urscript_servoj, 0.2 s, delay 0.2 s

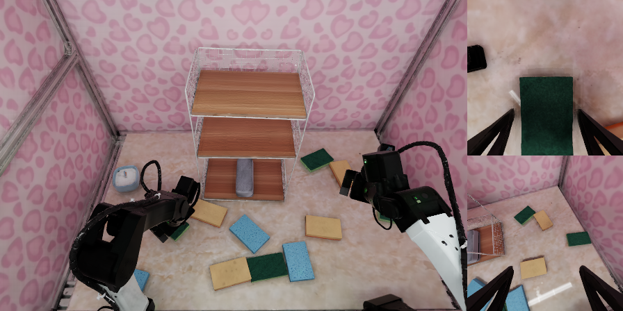R joints 14 63 65 -52 23 25, 299 -303 255, 66 -24 -71, -34 -94 0, 94. L joints -18 98 50 -32 -23 -67, 310 275 20, 26 33 -91, 79 -62 0, 93. Camera -111 55 885, 64 0 -77, 0 -100 -1
servoj([0.2371, 1.0929, 1.1355, -0.9131, 0.4052, 0.4301]) # right
rq_move(2) # right
servoj([-0.3128, 1.7047, 0.8668, -0.5604, -0.4022, -1.1692]) # left
rq_move(3) # left

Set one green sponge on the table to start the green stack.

rq_move(114) # left
